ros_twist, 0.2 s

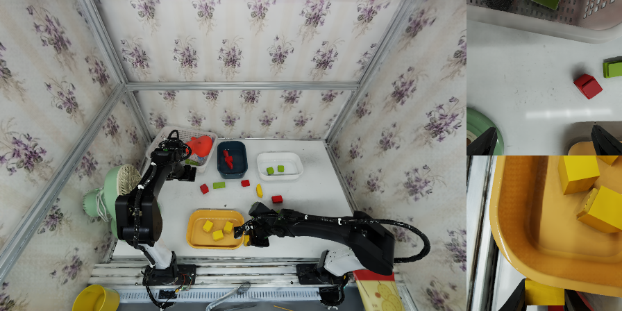R 123 -12 41, -5 49 -87, 100 10 0, 31. L 369 287 141, 26 -1 -97, -5 -100 0, 89. Camera -123 64 889, 64 -1 -77, -1 -100 1

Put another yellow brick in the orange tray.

right_twist: {linear: {x: -0.012, y: -0.034, z: 0.067}, angular: {x: -0.02, y: 0.01, z: 0.00}}
right_gripper: {position: 0.000}
left_twist: {linear: {x: 0.000, y: 0.000, z: 0.000}, angular: {x: 0.00, y: 0.00, z: 0.00}}
left_gripper: {position: 0.089}
